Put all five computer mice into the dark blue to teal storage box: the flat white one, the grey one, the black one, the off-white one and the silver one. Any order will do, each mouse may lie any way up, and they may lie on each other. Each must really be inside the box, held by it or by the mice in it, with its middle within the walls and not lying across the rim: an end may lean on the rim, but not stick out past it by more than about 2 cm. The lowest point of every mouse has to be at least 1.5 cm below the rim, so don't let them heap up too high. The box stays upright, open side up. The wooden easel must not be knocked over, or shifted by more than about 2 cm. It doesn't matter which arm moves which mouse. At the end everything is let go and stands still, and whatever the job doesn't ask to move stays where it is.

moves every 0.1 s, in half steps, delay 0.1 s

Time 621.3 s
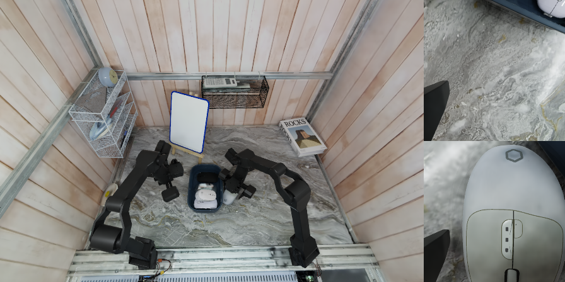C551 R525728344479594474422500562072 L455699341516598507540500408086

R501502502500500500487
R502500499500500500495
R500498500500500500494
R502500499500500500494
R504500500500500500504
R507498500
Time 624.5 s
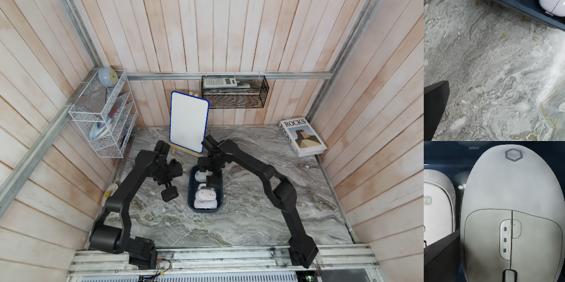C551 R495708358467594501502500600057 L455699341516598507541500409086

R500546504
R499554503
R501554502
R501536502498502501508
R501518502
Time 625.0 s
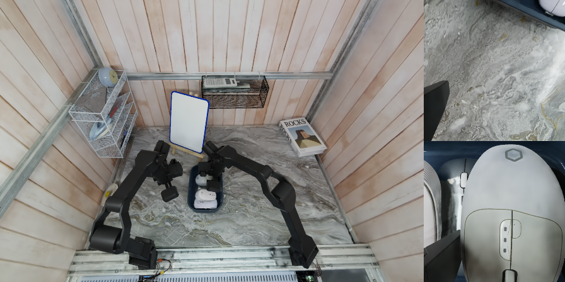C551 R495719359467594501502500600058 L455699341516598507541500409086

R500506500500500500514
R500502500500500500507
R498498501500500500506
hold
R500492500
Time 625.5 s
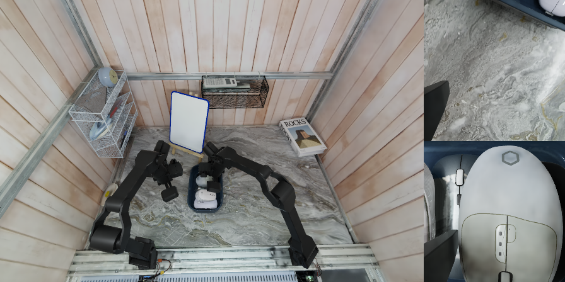C551 R495720359467594501503500600069 L455699341516598507541500409086

R501486497
R503450498
R505422497
R535408492501506502500
R565414487500512500500
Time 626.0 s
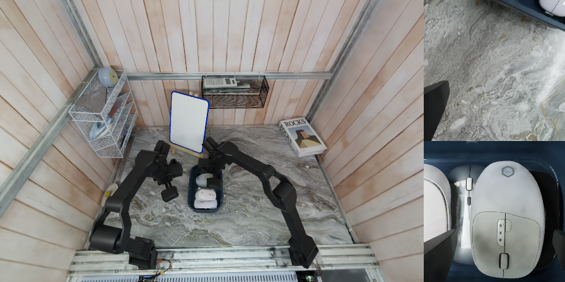C551 R496709358467594500503501600069 L455699341516598507540500409086

R605448485500518500507
R631476478499522498507
R635498480499522498508
R623500481500520500505
R581504486500514500509
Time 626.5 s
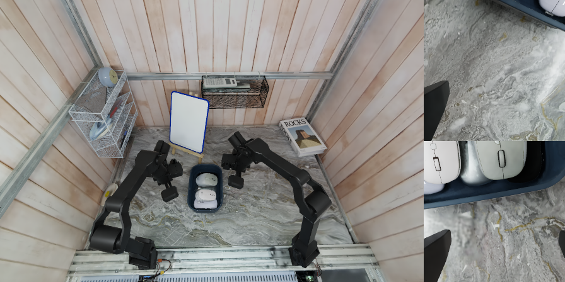C551 R524699354468594506520501598079 L455699341516598507540500409086

R544502491500508500505
R514500496
hold
hold
hold
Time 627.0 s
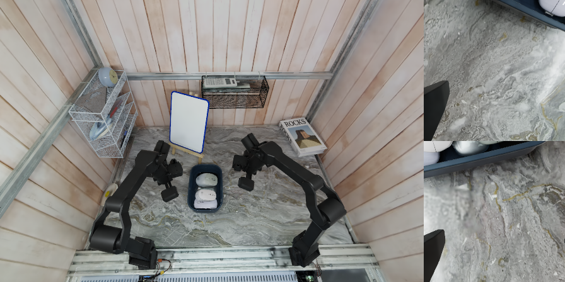C551 R532699353468594508525500597086 L455699341516598507540500409086

hold
hold
hold
hold
hold
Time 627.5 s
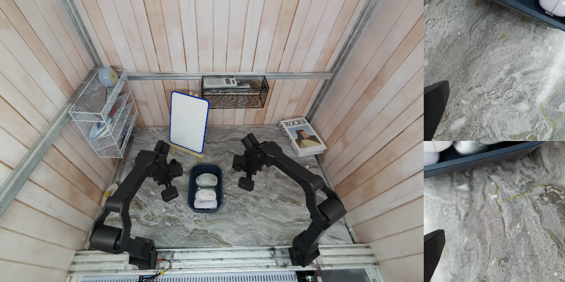C551 R532699353468594508525500597086 L455699341516598507540500409086

hold
hold
hold
hold
hold
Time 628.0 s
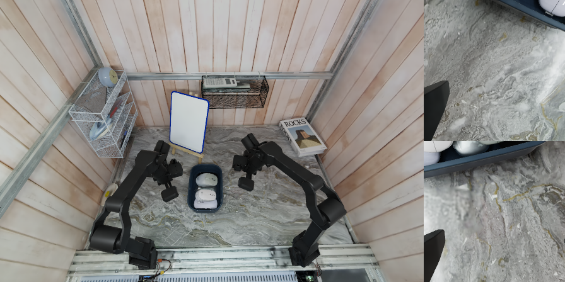C551 R532699353468594508525500597086 L455699341516598507540500409086

done
